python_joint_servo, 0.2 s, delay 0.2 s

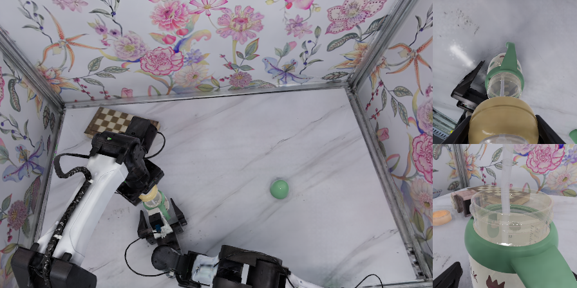R joints 71 147 79 59 53 6, 305 183 45, 95 30 -8, 31 -95 1, 91. L joints -20 107 100 -85 1 -69, 321 187 171, -1 1 -100, 76 -65 -1, 60. Camera 50 2 902, 47 -2 -88, -8 -100 -2
right.servo_j([1.240, 2.557, 1.377, 1.035, 0.923, 0.105])
right.gripper.move(0.091)
left.servo_j([-0.347, 1.869, 1.748, -1.480, 0.020, -1.201])
left.gripper.move(0.060)

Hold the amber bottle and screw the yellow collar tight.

right.servo_j([1.227, 2.561, 1.387, 1.019, 0.901, 0.100])
right.gripper.move(0.093)
left.servo_j([-0.348, 1.863, 1.666, -1.402, 0.024, -1.211])
left.gripper.move(0.049)
